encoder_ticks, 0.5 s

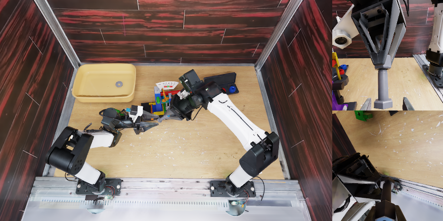R joints 35 94 93 -63 -35 62, 252 -9 247, -4 67 -74, -34 -71 -62, 21. L joints -22 90 26 73 66 -7, 245 44 213, 4 -100 6, -100 -4 -1, 35. Camera -137 -15 981, 49 2 -87, 2 -100 -1
2442,3116,3101,1332,1655,2758,21,1798,3074,2343,2879,2795,1966,35

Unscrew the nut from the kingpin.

2442,3116,3101,1331,1655,2758,13,1781,3099,2345,2895,2766,1959,36
